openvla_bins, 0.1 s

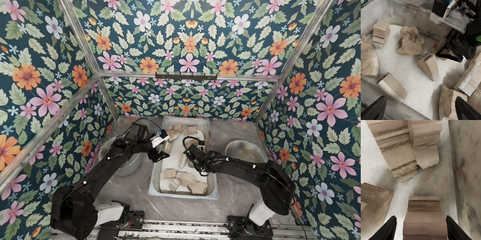R 99 241 831, -2 22 98, 99 15 -2, 60. L -85 152 748, 71 23 66, 39 65 -65, 85. Camera 865, 1 -69 -72

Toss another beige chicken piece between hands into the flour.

128 128 128 127 129 127 169 128 128 128 128 128 128 237
